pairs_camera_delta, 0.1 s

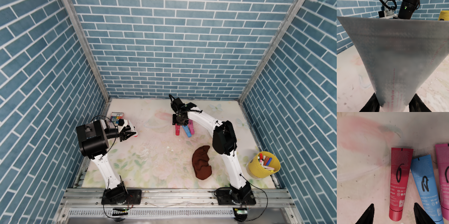R 67 79 1001, -13 37 92, 99 5 12, 53. L -221 117 907, 91 -10 40, 34 74 -58, 37. Camera 893, 3 -64 -77

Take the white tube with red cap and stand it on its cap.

R: position x=+3 y=+8 z=+3 rotation rx=-2.7 ry=+5.4 rz=-0.7 grip=-1 | L: position x=-5 y=+8 z=-5 rotation rx=-1.6 ry=-0.9 rz=-2.5 grip=-7
